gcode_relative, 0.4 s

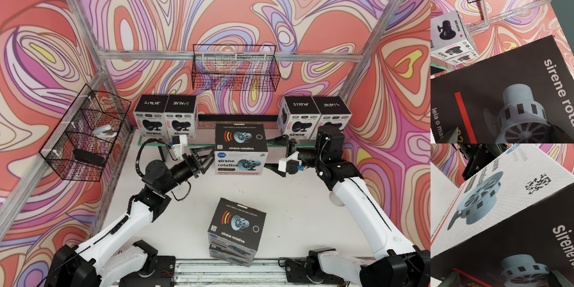R 267 -99 357, 19 97 -14, 57 1 82, 73. L 265 75 353, 54 -82 20, -35 0 94, 73. Camera -155 54 881, 66 2 -75, 3 -100 0

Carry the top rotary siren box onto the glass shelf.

T1 G91 G1 X60.7 Y32.2 Z-8.7 A-4.4 B2.0 C-1.6 S73.3
T2 G91 G1 X57.1 Y-2.7 Z-14.7 A-1.0 B0.7 C9.3 S73.5
